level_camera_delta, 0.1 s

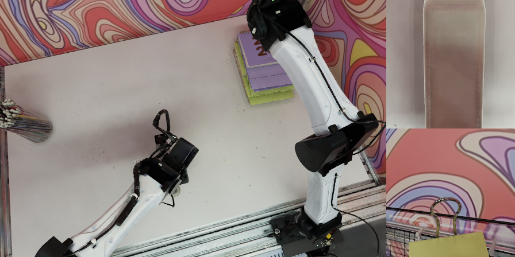R 21 292 498, -60 -32 73, 77 0 63, 49. L -70 767 85, -4 99 15, 97 0 25, 27. Camera 790, 0 96 29, 100 0 0

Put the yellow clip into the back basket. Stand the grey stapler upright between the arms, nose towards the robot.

R500500500500500500513 L499498503501500500514
